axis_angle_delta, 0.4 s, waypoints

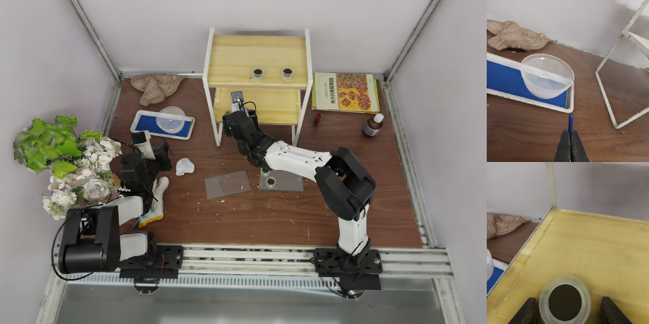R 432 42 175, 91 21 -37, 23 -97 1, 58. L 342 284 110, 93 -20 -31, -10 -94 33, 2. Camera -146 -8 949, 46 3 -89, 2 -100 -2

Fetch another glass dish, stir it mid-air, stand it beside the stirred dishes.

right position: 0.3 0.3 0.4; rotation: 0.06 -0.83 0.56 0.5; gripper: 5.8
left position: 0.0 0.0 0.0; gripper: 0.0
